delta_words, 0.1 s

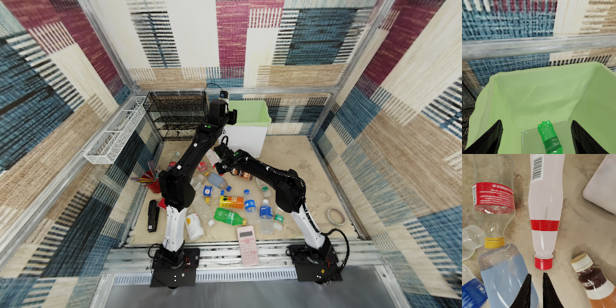R -67 707 458, -36 86 36, 84 13 53, 13. L -20 442 640, 25 26 94, 97 -2 -25, 70. Camera 795, -1 78 62, 100 1 0

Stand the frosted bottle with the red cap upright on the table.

R right 1 down 37 away 4 tipnear 1 tipright 2 close 1 L left 31 up 20 near 32 tipnear 8 ccw 4 tipright 8 close 1
